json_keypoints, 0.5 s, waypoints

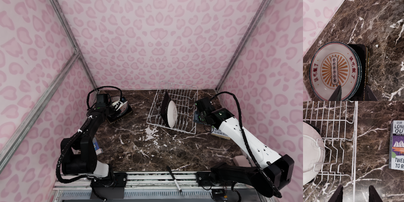R 298 -243 206, 53 -15 -83, -25 -97 1, 36. L 403 283 167, 64 -25 -73, -68 -62 -39, 33. Camera -115 55 876, 64 0 -77, -1 -100 -1
{"right": {"points": [233.8, -225.0, 306.4, 304.8, -215.3, 206.1, 290.6, -269.7, 206.6]}, "left": {"points": [326.7, 312.6, 254.1, 385.3, 266.2, 156.6, 421.6, 299.0, 177.2]}}

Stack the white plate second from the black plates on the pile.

{"right": {"points": [234.0, -224.9, 306.6, 305.1, -215.2, 206.4, 291.0, -269.5, 206.8]}, "left": {"points": [321.4, 311.2, 260.9, 375.3, 263.0, 161.3, 414.1, 295.9, 181.4]}}
